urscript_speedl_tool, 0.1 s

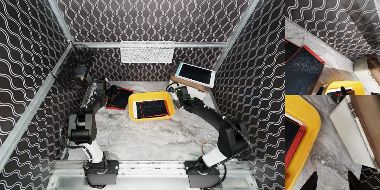R 272 722 536, 15 70 70, 74 -55 39, 50. L -183 709 619, 43 49 76, 69 -72 7, 30. Camera 882, 0 78 62, 100 0 0

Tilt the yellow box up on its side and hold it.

speedl(in_tool([0.012, -0.037, 0.021, 0.48, -0.36, 0.46]), a=5) # right
rq_move(119) # right
speedl(in_tool([0.000, 0.000, 0.000, 0.00, 0.00, 0.00]), a=5) # left
rq_move(175) # left
